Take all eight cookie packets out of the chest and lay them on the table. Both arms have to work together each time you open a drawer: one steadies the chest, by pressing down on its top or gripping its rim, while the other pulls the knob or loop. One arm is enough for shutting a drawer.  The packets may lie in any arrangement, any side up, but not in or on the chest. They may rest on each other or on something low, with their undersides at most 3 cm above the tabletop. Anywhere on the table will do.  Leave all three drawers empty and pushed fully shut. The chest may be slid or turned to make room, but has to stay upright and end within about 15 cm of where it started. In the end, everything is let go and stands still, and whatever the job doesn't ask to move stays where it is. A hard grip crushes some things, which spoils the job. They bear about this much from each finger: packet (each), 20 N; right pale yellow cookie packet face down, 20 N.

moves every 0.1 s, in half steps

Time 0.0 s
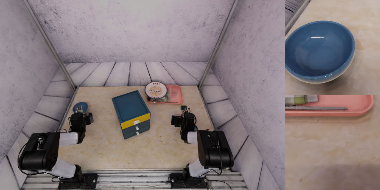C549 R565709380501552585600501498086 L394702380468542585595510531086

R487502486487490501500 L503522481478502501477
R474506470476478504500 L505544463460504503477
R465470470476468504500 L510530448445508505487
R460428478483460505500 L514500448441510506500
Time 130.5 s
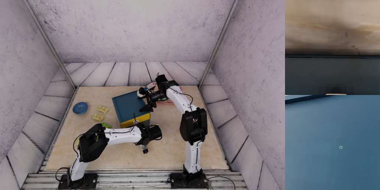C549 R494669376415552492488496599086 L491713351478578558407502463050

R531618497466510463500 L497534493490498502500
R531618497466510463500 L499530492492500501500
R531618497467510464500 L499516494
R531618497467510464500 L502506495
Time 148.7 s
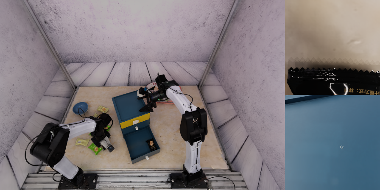C549 R494669376415552492488496599086 L434725336497600495431494428039

R531618497467510464500 L514490542513502494500
R531618497467510464500 L512490538513500494500
R531620497466510463500 L512490536513500494500
R531620497466510463500 L514490536513500494500
R531618497467510464500 L512490536513500494500
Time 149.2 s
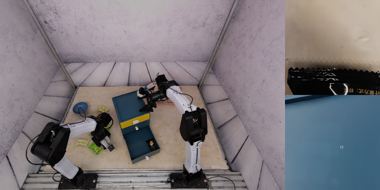C549 R494669376415552492488496599086 L435725338498600496431496428039

R531618497467510464500 L512490532511500495500
R531618497467510464500 L508492523507500497500
R531620497466510463500 L505496511
R531620497466510463500
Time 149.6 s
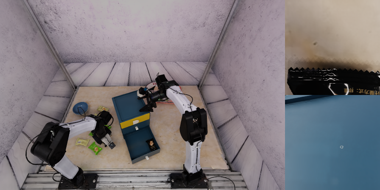C549 R494669376415552492488496599086 L436724341500600501431500428039

R531618497467510464500
R531618497467510464500
R531618497467510464500 L499496498502500499524
R531618497466510463500 L500492500504500498524
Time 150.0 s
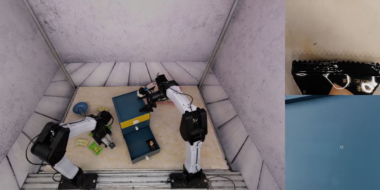C549 R494669376415552492488496599086 L436724341500600500431500428055

R531620497466510463500 L498466495513500494514
R531618497466510463500 L498442490522500490500
R531618497467510464500 L521410462524508485500
R531618497467510464500 L545398434521516484500
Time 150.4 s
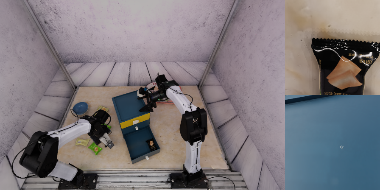C549 R494669376415552492488496599086 L438713341506599513429514431062

R531620497467510464500 L579410411510528487500
R531618497466510463500 L601426401500534491500
R531620497466510463500 L625444432497528493500
R531618497467510464500 L647452466500522489500
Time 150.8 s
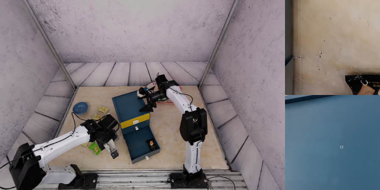C549 R494669376415552492488496599086 L456701329515598515416520449062

R531620497466510463500 L656470497499512492500
R531620497466510463500 L657486509498508495500
R531618497467510464500 L653492515496506495500
R531618497467510464500 L647490516498506496500
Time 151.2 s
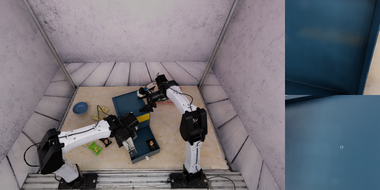C549 R494669376415552492488496599086 L483699331518598513412522458062

R531618497466510463500 L628490513498506496500
R531620497466510463500 L611490508498504496500
R531618497467510464500 L576494504497502499500
R531618497467510464500 L557496501499502498500
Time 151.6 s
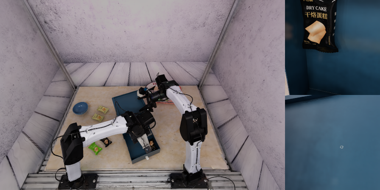C549 R494669376415552492488496599086 L501697335521597513411525462062

R531618497467510464500 L529498496
R531620497466510463500 L512500493
R531620497466510463500 L505500491
R531618497467510464500 L505500491
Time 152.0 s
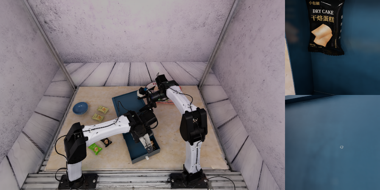C549 R494669376415552492488496599086 L503697335521597512411524462062

R531618497467510464500 L506500493
R531618497467510464500 L506500493
R531620497466510463500 L506500493
R531618497466510463500 L505500496
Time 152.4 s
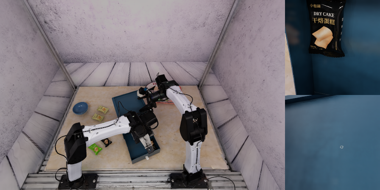C549 R494669376415552492488496599086 L504697334521597512411524462062

R531618497467510464500
R531618497467510464500
R531618497466510463500
R531620497466510463500 L508516494495500504460
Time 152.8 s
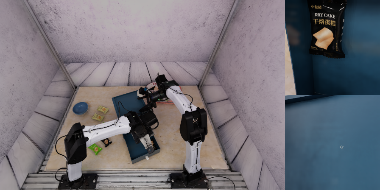C549 R494669376415552492488496599086 L504697334521597512411524461062

R531620497467510464500 L517532488491500510460
R531618497467510464500 L533556481489502516470
R531620497466510463500 L543572474488502518491
R531618497467510464500 L538576481490502517495
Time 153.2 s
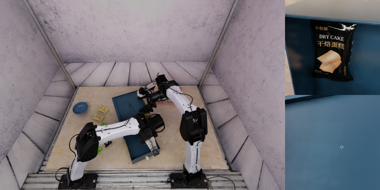C549 R494669376415552492488496599086 L511706332514599508409516462015

R531618497467510464500 L529574492491502515500
R531620497466510463500 L516564502492500512500
R531620497466510463500 L511558506494500511500
R531618497467510464500 L503542503495500509500
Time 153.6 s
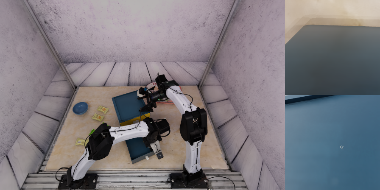C549 R494669376415552492488496599086 L515717332508600505408509462015

R531618497467510464500 L498532501496500506500
R531618497467510464500 L493522499496500506500
R531620497466510463500 L496520500496500506500
R531618497467510464500 L493522499496500506500
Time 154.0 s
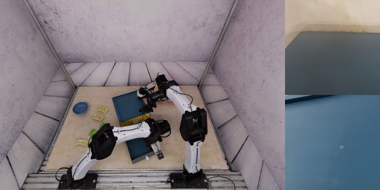C549 R494669376415552492488496599086 L515720332506600504408507462015

R531618497467510464500 L490524498496500506500
R531620497466510463500 L480522494496500506500
R531618497466510463500 L471520489495500509500
R531618497467510464500 L460520483494498511500
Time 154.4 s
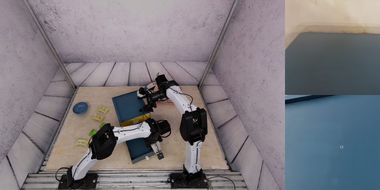C549 R494669376415552492488496599086 L516720332506600504408507462015

R531618497467510464500 L449518479492498512500
R531618497467510464500 L439516475491498515500
R531618497467510464500 L428516471489500520500
R531620497466510463500 L428510471491500519500
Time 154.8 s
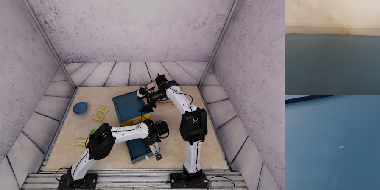C549 R494669376415552492488496599086 L512720330505600503408506462014

R531620497466510463500 L431506472490500517500
R531618497467510464500 L438486479493500510500
R531618497467510464500 L449468488497500503500
R531618497466510463500 L457446510503498492500
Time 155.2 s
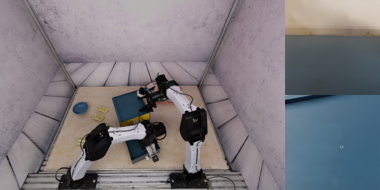C549 R494669376415552492488496599086 L507720328502600502408503461014

R531618497467510464500 L467424534510496483500
R531618497467510464500 L474422540511496480500
R531618497467510464500 L481430537509498481500
R531620497466510463500 L484458518506502489500
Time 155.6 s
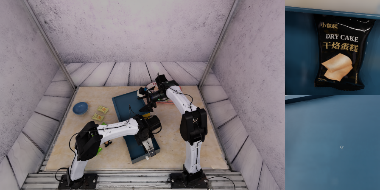C549 R494669376415552492488496599086 L503710333510599506410512457014

R531620497466510463500 L486478504502504495500
R531618497467510464500 L488488499
R531618497467510464500 L491486500
R531620497466510463500 L491486500
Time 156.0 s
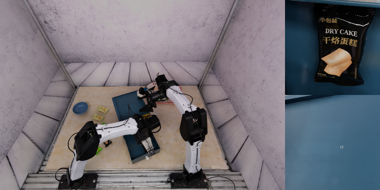C549 R494669376415552492488496599086 L503710334510599506410512458014

R531618497466510463500 L491486500
R531618497467510464500 L492484501
R531618497467510464500 L496484502
R531620497466510463500 L499490503
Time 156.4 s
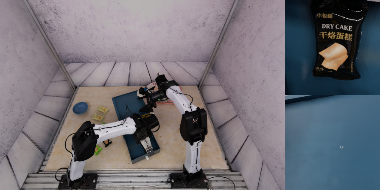C549 R494669376415552492488496599086 L502708334512599507410513459014

R531618497466510463500
R531618497467510464500 L499504498
R531618497467510464500 L499504498
R531618497467510464500 L499504498
R531620497466510463500 L500504500
R531620497466510463500
R531618497467510464500
R531618497467510464500
R531620497466510463500 L508514488500500504540
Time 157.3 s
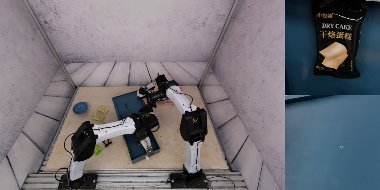C549 R494669376415552492488496599086 L502708334512599507410514459023

R531618497467510464500 L513524475497502508540
R531618497467510464500 L520542467494504511531
R531620497466510463500 L524562461492504517510
R531618497466510463500 L518568472492502517505
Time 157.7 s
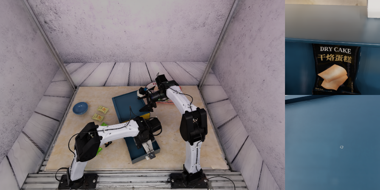C549 R494669376415552492488496599086 L504713330508600504408509462063

R531618497467510464500 L510562483494500516500
R531618497467510464500 L504548494495498513500
R531618497467510464500 L506538499498498510500
R531620497466510463500 L506534499497498508500
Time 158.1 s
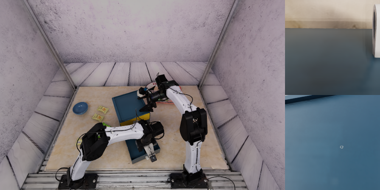C549 R494669376415552492488496599086 L505719328503600502407503462063

R531620497466510463500 L504534498498498510500
R531618497467510464500 L504528498497498508500
R531618497467510464500 L504520498498498505500
R531620497466510463500 L502514499
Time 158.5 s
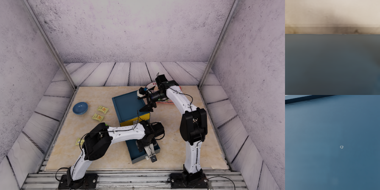C549 R494669376415552492488496599086 L505722328501600501407502462063

R531618497467510464500 L501512497
R531618497467510464500 L503512497
R531620497466510463500 L503512497
R531618497466510463500 L502512499
R531618497467510464500 L499510498
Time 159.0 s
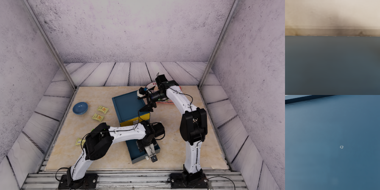C549 R494669376415552492488496599086 L505723328501600500408501462063

R531618497467510464500 L497506499
R531618497466510463500
R531618497466510463500 L497502499501500502495
R531618497466510463500 L497502499501500502495
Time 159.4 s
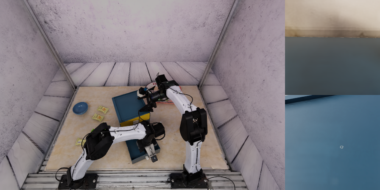C549 R494669376415552492488496599086 L505723328500600500408500461060

R531618497467510464500 L497502499501500502495
R531618497467510464500 L497502499501500502495
R531618497467510464500 L497502499501500502495
R531620497466510463500 L497502499501502502495
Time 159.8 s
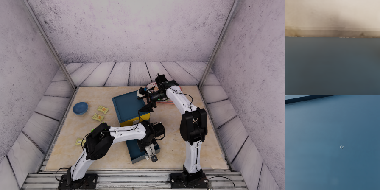C549 R494669376415552492488496599086 L505723328500600500408500461053

R531620497466510463500 L497502499501502502495
R531618497467510464500 L497502499501502502495
R531618497467510464500 L497502499501500502495
R531618497466510463500 L498502501501500502495
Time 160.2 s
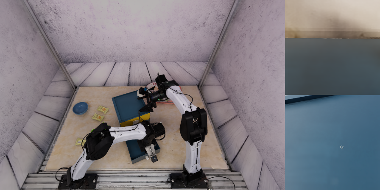C549 R494669376415552492488496599086 L506723328500600501408500461046

R531618497466510463500 L498502501500500500495
R531620497467510464500 L498502501498500501495
R531618497467510464500 L497502499498500501495
R531618497467510464500
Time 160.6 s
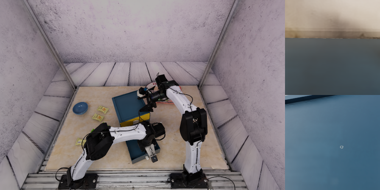C549 R494669376415552492488496599086 L506723328500600501408500461041

R531618497466510463500 L497502499
R531620497466510463500
R531618497467510464500
R531618497467510464500
R531618497467510464500
R531618497466510463500
R531618497467510464500
R531620497467510464500
R531620497466510463500
R531618497466510463500
R531618497467510464500
R531618497467510464500
R531618497466510463500
R531618497466510463500 L494484507501498497500
R531618497467510464500 L490466517504496494500
R531618497467510464500 L495414519511496480500
R531620497466510463500 L498364525518494466500
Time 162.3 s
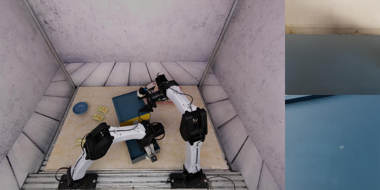C549 R494669376415552492488496599086 L504722328500600500408500460041

R531618497466510463500 L476334519524496456500
R531620497466510463500 L462320517532498449500
R531618497467510464500 L415370500529500461500
R531618497467510464500 L382422491525502473500
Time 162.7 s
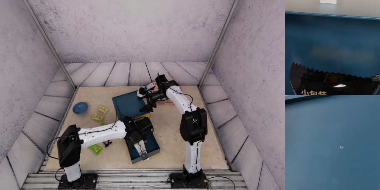C549 R494669376415552492488496599086 L491702326515599508410517459041

R531618497466510463500 L362464484523502483500
R531618497466510463500 L356476485522502486500
R531618497467510464500 L370480492526504480500
R531618497467510464500 L381486498531504476500
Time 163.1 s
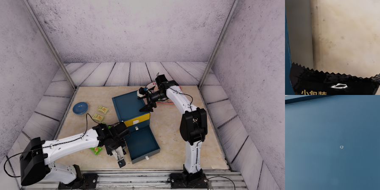C549 R494669376415552492488496599086 L463703319514598510410517459041

R531618497467510464500 L396524502530504478500
R531618497467510464500 L408556504527504482500
R531620497466510463500 L440574507508502499500
R531620497466510463500 L467572510494502511500
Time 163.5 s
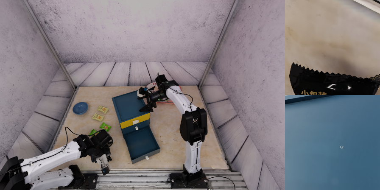C549 R494669376415552492488496599086 L444715314512599511410515458041

R531618497467510464500 L503550521490504513500
R531618497467510464500 L512542521489502514500
R531620497466510463500 L520518526498502505500
R531618497466510463500 L528502534505502498500
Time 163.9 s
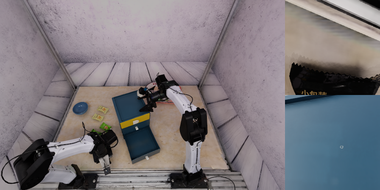C549 R494669376415552492488496599086 L441724313497600497409496458041

R531618497466510463500 L528494534510502493500
R531618497467510464500 L524494531510500493500
R531620497467510464500 L523492527509500491500
R531620497466510463500 L523490527513500490500
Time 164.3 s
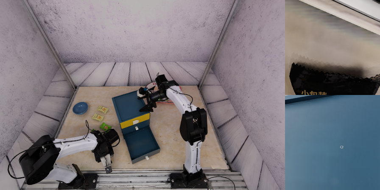C549 R494669376415552492488496599086 L442725314495600495409493458041

R531618497466510463500 L520490526513500490500
R531618497467510464500 L520490526513500490500
R531618497467510464500 L520490526513500490500
R531620497466510463500 L520490526513500490500
R531618497466510463500 L519490522511500491500
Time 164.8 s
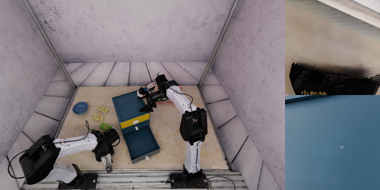C549 R494669376415552492488496599086 L443725315497600497409496458041

R531618497467510464500 L513488519509500491500
R531618497467510464500 L508490514508500494500
R531620497466510463500 L504492509505500498500
R531620497466510463500 L500496504
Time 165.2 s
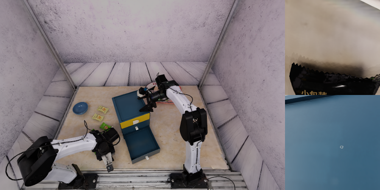C549 R494669376415552492488496599086 L445724317500600500409500458041

R531620497467510464500
R531618497467510464500
R531618497467510464500
R531620497466510463500
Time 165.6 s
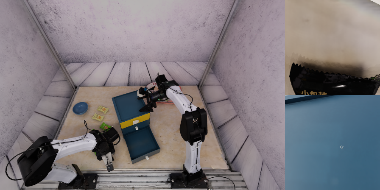C549 R494669376415552492488496599086 L445724317500600501409500458041

R531620497466510463500 L499498498500500500523
R531618497467510464500 L499496498501500497523
R531618497467510464500 L499490498504500494513
R531618497467510464500 L499484498508500492500
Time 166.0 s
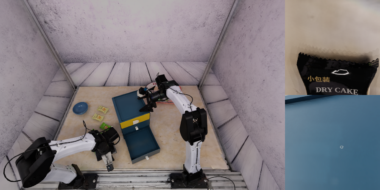C549 R494669376415552492488496599086 L445723318501600502409502458063

R531620497466510463500 L489466496520498485500
R531620497466510463500 L476452491530494478500
R531618497467510464500 L494426487534490487500
R531618497467510464500 L521408488533488501500
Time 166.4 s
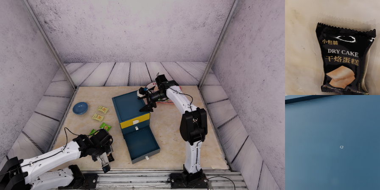C549 R494669376415552492488496599086 L445711317514597521411522461063

R531620497466510463500 L572418486520490522500
R531618497466510463500 L605426491515486533500
R531618497467510464500 L621458492509484544500
R531618497467510464500 L620482491508482549500
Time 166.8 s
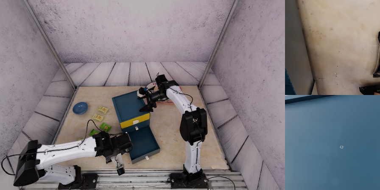C549 R494669376415552492488496599086 L468699315501596527407511465063

R531620497466510463500 L615490489519482548500
R531618497467510464500 L612492486527482547500
R532618499467510464500 L617502468543486538500
R531620497466510463500 L624508454554490529500
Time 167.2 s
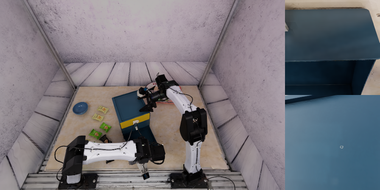C549 R494669376415552492488496599086 L494698311484591539407499463063

R531618497466510463500 L606550458548494516500
R531618497467510464500 L591586473540494506500
R531618497467510464500 L539590514527494508500
R531618497466510463500 L516576546518492505500
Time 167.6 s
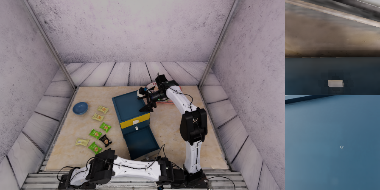C549 R494669376415552492488496599086 L509710304481583553407501464063

R531618497466510463500 L496544556512496501500
R531618497467510464500 L487526560509498500500
R531618497467510464500 L475520577507502501500
R531618497467510464500 L474506590506506499500
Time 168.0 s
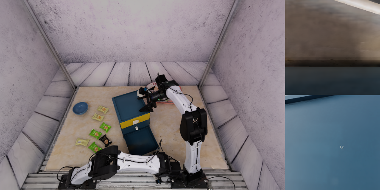C549 R494669376415552492488496599086 L506715314478581554407500462063

R531620497466510463500 L470492610507506495500
R531620497466510463500 L468482626507506495500
R531618497467510464500 L464482632509504496500
R531618497467510464500 L461486631510506498500
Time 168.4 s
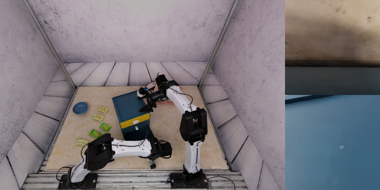C549 R494669376415552492488496599086 L500715332479582553408501461063

R531620497466510463500 L458490619510506502500
R531618497466510463500 L458490608508506503500
R531618497467510464500 L464490582506504504500
R531618497467510464500 L468490562506504504500
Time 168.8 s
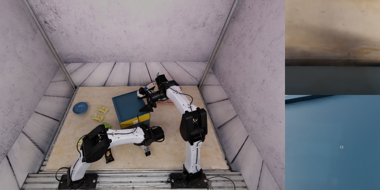C549 R494669376415552492488496599086 L493715348478582553408500461063

R531620497466510463500 L474490540506502504500
R531618497467510464500 L478492529506502504500
R531618497467510464500 L482492519506500504500
R531618497467510464500 L486492513505500502500
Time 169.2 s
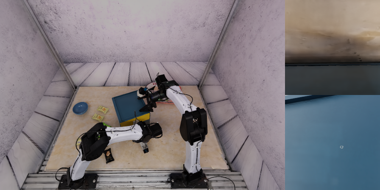C549 R494669376415552492488496599086 L491715351478582553407499462063

R531618497466510463500 L487492510507498501500
R531618497467510464500 L487492510507498501500
R532618499467510464500 L487492510507498501500
R531618497467510464500 L487492510507498501500
